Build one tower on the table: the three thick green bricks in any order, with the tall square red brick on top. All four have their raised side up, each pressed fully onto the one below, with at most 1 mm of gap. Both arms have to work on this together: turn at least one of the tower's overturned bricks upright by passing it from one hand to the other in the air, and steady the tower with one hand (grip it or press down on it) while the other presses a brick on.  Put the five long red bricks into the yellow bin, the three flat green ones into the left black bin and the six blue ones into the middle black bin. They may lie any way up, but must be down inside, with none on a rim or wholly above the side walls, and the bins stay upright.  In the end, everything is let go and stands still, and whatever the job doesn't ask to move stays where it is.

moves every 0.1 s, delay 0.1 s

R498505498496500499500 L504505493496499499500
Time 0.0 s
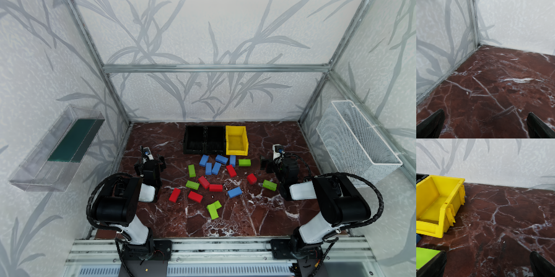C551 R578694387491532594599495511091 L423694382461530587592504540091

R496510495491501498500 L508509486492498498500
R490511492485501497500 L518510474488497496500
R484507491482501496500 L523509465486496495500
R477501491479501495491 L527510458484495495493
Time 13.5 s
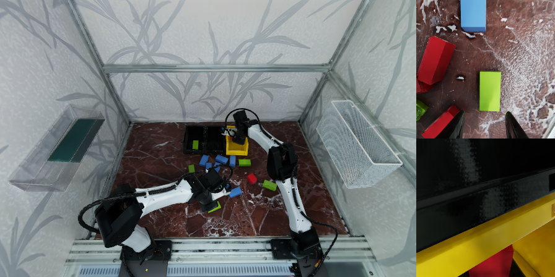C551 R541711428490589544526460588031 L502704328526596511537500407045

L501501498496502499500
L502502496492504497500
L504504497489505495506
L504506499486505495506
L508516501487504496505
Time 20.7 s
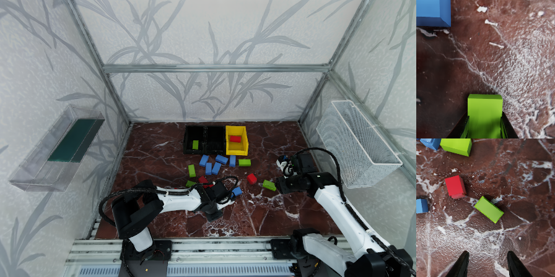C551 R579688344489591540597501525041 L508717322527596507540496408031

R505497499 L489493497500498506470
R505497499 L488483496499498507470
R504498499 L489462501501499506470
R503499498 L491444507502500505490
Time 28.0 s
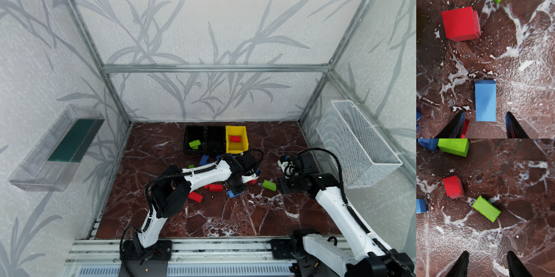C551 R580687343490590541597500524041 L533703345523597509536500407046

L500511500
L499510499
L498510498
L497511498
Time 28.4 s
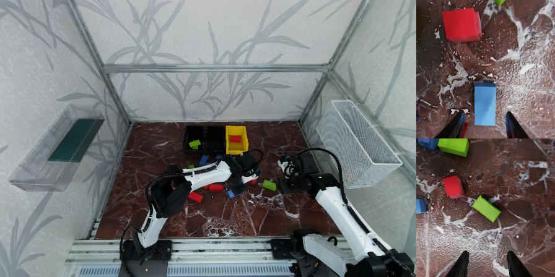C551 R580687343490590541597500524041 L534703346525596510537500407046

L497511498
L497511498
L497510498
L498507499
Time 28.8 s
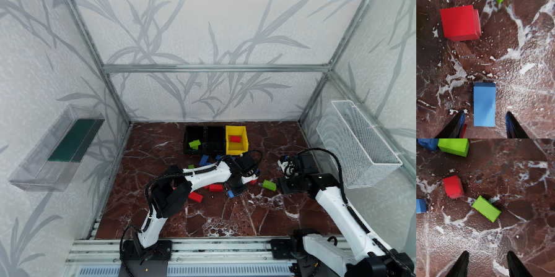C551 R580687343490590541597500524041 L534705345524597509537499407046

L498506500
L499504500
L499502501
hold
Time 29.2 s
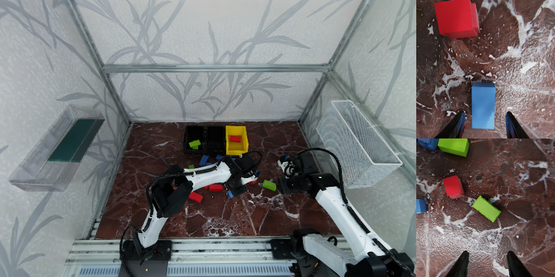C551 R580687343490590541597500524041 L533706345524597508537499407046

hold
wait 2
L505509503
L509518506501500499500
L511527507
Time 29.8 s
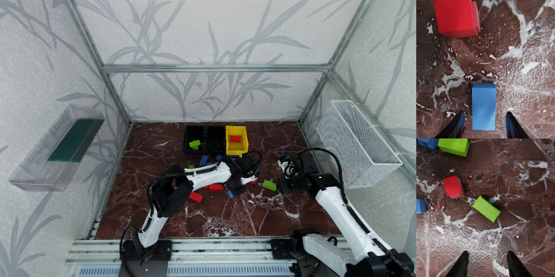C551 R580687343490590541597500524041 L534709346523597508538498407046

L511528507
L508522505
L506516503
L505510502
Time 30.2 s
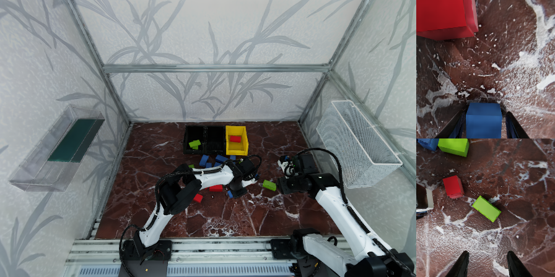C551 R580687343490590541597500524041 L536717347523597508538498407046

L504508502
L502510501
L500513499500500501500
L497514497499500502473
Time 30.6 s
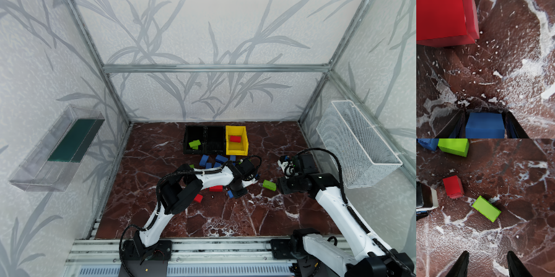C551 R580687343490590541597500524041 L537718348526596510538499407046

L495514496498500503473
L492507494497500504484
L491499493497500505488
L489490492496500506470
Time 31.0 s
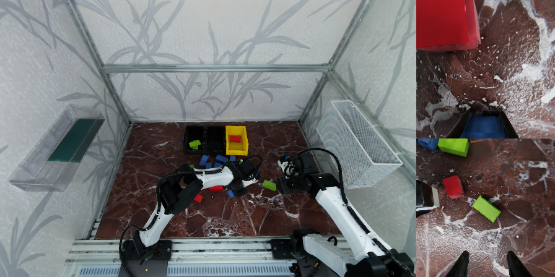C551 R580687343490590541597500524041 L538718348527596510538499407031

L489480492496500506470
L490458496498501505470
L493437501
L494422522506503498490
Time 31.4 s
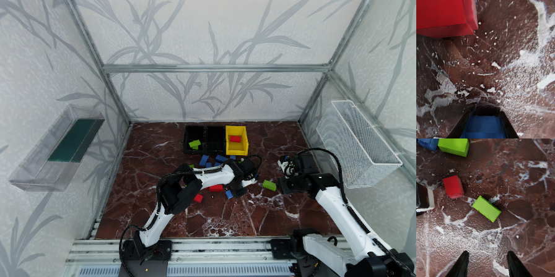C551 R580687343490590541597500524041 L536710348521598506538498407031

R500500501 L491415540511504495490
R491502502499495498500 L485430561516505494490
R481504504498489497500 L480450573519506494490
R459508506496478494500 L477470577520507496490
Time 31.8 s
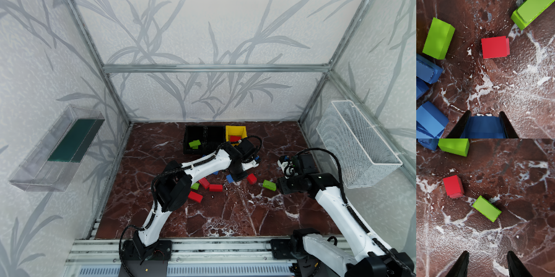C551 R577689343489592538595499530041 L532693367528594517538506407031

R444508510496469493500 L479480580521507496490
R429508513496460492505 L484483584522508496490
R423507515497456493505 L487488585523508497490
R419509514497454495500 L487489585523507497490
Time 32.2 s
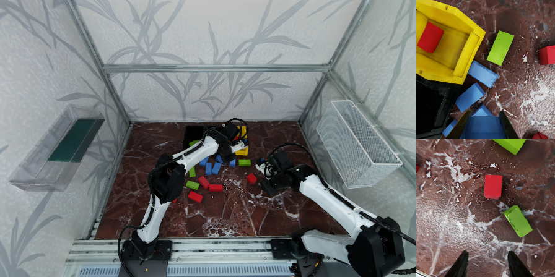C551 R557693344484595525578496563045 L524692389532590530536518408031

R417510513497452496500 L486488585523507497490
R417511511497451499500 L487486586523506497490
R416511509497450501500 L488487586523506496490
R422511507497454503500 L493497571520506496490
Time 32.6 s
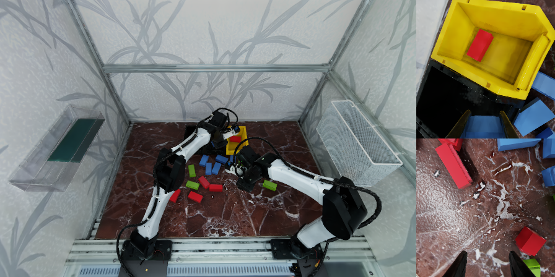C551 R528698349478597511534497594045 L516693420535581548535536414031

R426511505497457503500 L497507555517505497490
R450515501497470503500 L502518535513505498490
R471520497497481501500 L507521525511505498490
R492519493496491500500 L509519516509504497490
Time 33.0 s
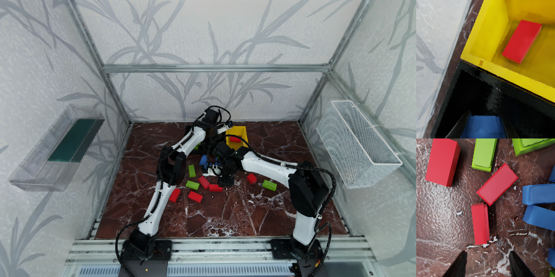C551 R512702352474596504506497600045 L514702430536577553534543416031

R497516494497495500500 L507519511507503498490
R498512494497497500500 L504514507505502498490
R499511493496497499500 L504508506504502499490
R499509493496498499500 L504500506504502499490
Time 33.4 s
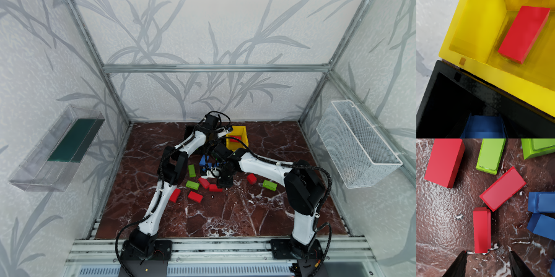C551 R512704352473596504504497600045 L514709430537576554533543416031

R499509493496498499500 L504496506504502499490
R499508493496498499500 L504495505504501499490
R499508493496498499500 L503494505504501499490
R499507494497499499500 L503494505503501499490
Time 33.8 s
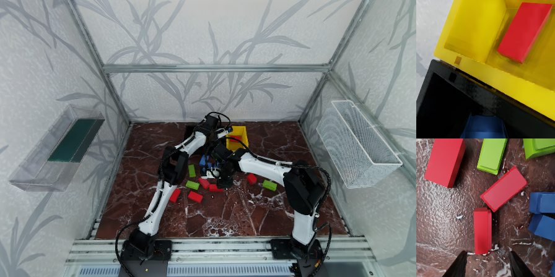C551 R512705352474596503503498600045 L514709431537575554533544417031

R500504495 L502496504
R500501496 L502497502
R501501497 L502496502
R502501498 L502495502
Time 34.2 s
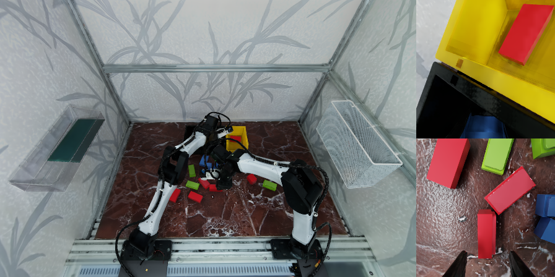C551 R511706351474596501502499600045 L514709431537575555532545417031

R502501499 L502495502
R502501499 L501496502
R502500499 L501498501
R502500499
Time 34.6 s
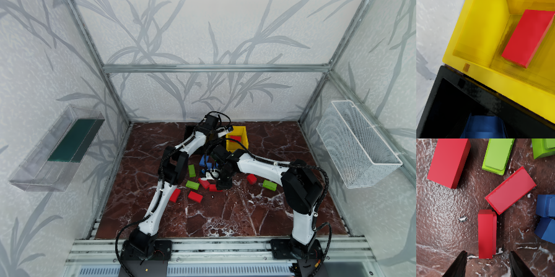C551 R511706351474597501502500600045 L515707432538574556532546417031

L500502499
hold
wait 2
R497505502 L499502498499500500514
R493512504501500502500 L499502498499500500510
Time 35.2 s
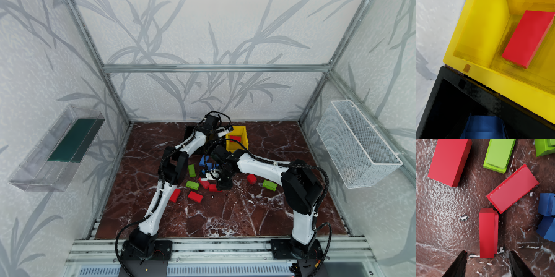C551 R511706350474597501502500600045 L515707432538574556532546417037

R490522505 L498493496498500501509
R488531505 L497483495497500501500
R488528504 L493458491497498500500
R489521504501500502500 L490436488498496498500
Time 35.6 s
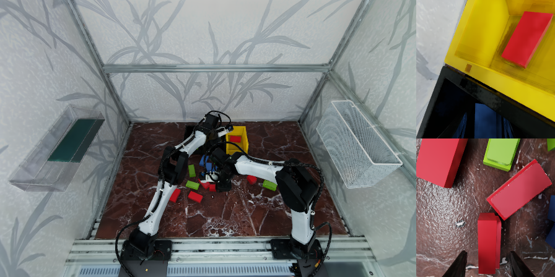C551 R511715350476597499501501600045 L515704431538575554532544416042

R490513505502500503500 L478437473496490496500
R491510505502501503500 L467435462496485493500
R493510504 L455446448494480492500
R494511503 L449460444494476492500
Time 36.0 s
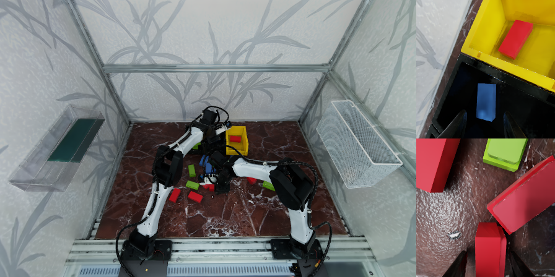C551 R510718350475597500501501600045 L507693420535578551541537416042

R494511503 L444475440492474492500
R495511502 L441484436491472493500
R497512501500500500466 L440484434491471493500
R499512500499500499466 L440482433492471493500
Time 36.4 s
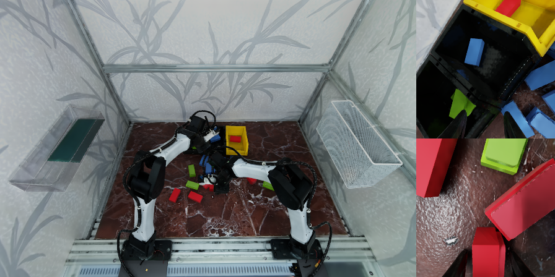C551 R508718351473596500501500600031 L490690398528583548561523424042

R501505499499500498481 L440482432492471493500
R503499498499501497489 L439487429491471494500
R505490497498501497478 L438492425489471495500
R506480497498501497478 L438497422487471495500
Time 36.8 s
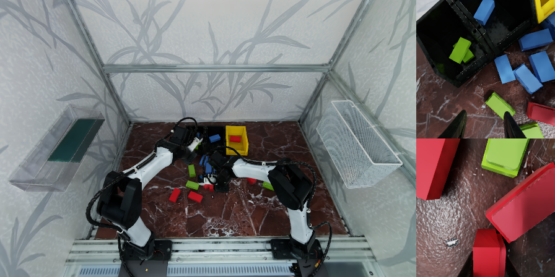C551 R508718350473596500501501600023 L473685377522585548580512441042

R509459499498503497478 L438499421487472496500
R509439503500505498490 L438501419486472496500
R513423524502517500490 L443502422487474496500
R518418540504528501490 L447502426488476496500
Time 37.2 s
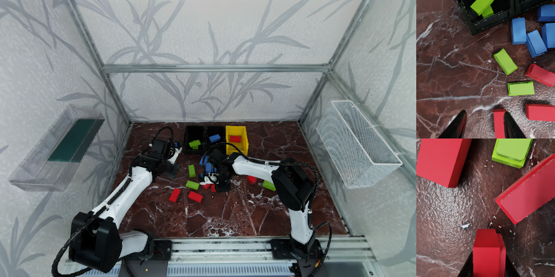C551 R510707349477597497504505600023 L454682355514587546594504465042

R529440560503542501490 L464512445490483497500
R538463570501551501490 L478521461492489498500
R541483572499555501490 L491526475493495499500
R539495575499557502490 L495522482494497500500
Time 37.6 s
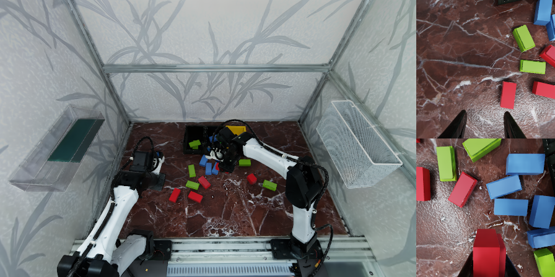C551 R519691371475596511547502588023 L445685344510590543598499479042

R535502576499557504490 L497511489497498500500
R535502577500558506490 L498505492
R533501578502556509490 L498503493
R532502579504554510490 L498503493
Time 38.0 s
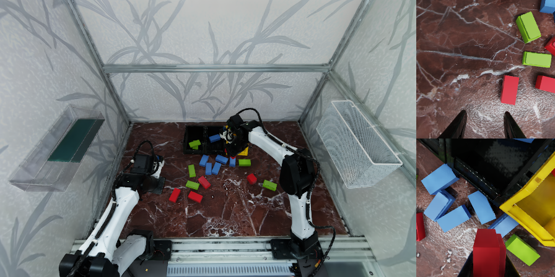C551 R530693394479595521586508550023 L445686342510591541598499479042

R525511567505543509490 L498503493
R518519557506534508490 L498503493
R511527541506523505490 L498503494
R505530535506516504490 L498502495
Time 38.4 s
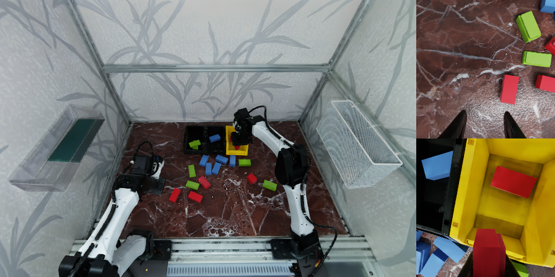C551 R538701409482595527598514515023 L445687342510591541598498480042

R501526528507510502490 L498502497
R502526522506506501490 L498502498
R502520515505504500490 L498502498
R503514513504503500490 L499501498
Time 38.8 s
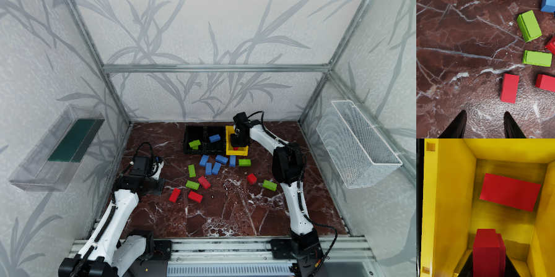C551 R537709412482594530598516510023 L444687341510591541598498480042

R503507512504503499490
R503503512504503499490
R503502512504503499490
R504502512504503499490
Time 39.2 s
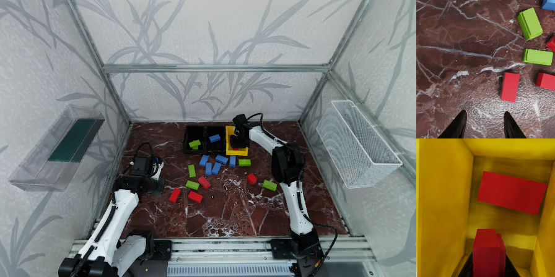C551 R537711412482594530598516510023 L444687341510591540598498480042

R504501512504503499490
R504501512504502499490
R502500511504502500490
R502498509504501500490
R501496507503501500490
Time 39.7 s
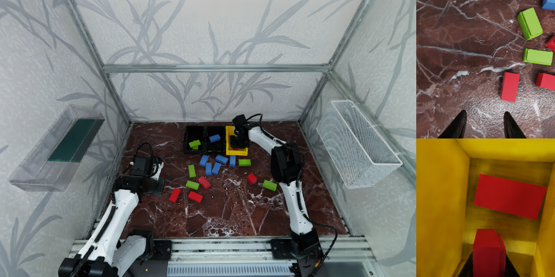C551 R537712414483593532599515509023 L444687341510591540598498480042

R501496504
R500497501
R500497501
R500498500
